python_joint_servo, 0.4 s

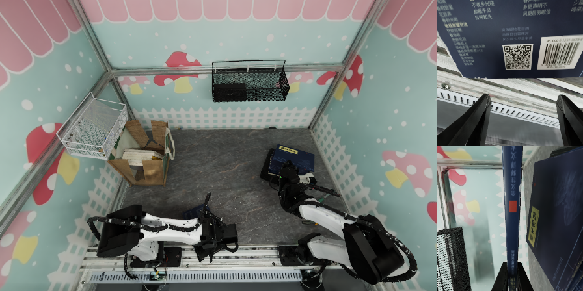R joints 22 70 24 28 43 102, 348 -283 174, 91 -36 -23, -22 8 -97, 9. L joints -83 84 45 -50 2 -106, 24 81 33, -3 -2 -100, 42 -91 0, 70. Camera -129 47 890, 64 0 -77, -1 -100 0
right.servo_j([0.390, 1.216, 0.414, 0.493, 0.745, 1.789])
right.gripper.move(0.009)
left.servo_j([-1.446, 1.461, 0.784, -0.868, 0.041, -1.858])
left.gripper.move(0.070)

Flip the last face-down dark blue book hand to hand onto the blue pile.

right.servo_j([0.390, 1.216, 0.414, 0.493, 0.745, 1.781])
right.gripper.move(0.000)
left.servo_j([-1.452, 1.468, 0.786, -0.887, 0.037, -1.862])
